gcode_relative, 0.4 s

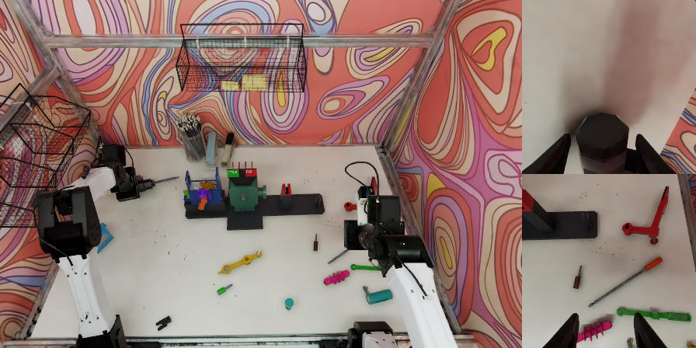R 257 -309 184, 62 -1 -79, -1 -100 0, 50. L 522 403 33, 47 14 -87, 84 24 49, 61. Camera -129 -56 880, 64 0 -77, -1 -100 0

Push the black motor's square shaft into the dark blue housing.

T1 G91 G1 X0.0 Y0.0 Z0.0 A0.0 B0.0 C0.0 S50.3
T2 G91 G1 X0.3 Y0.5 Z0.5 A0.1 B-0.2 C0.1 S31.0
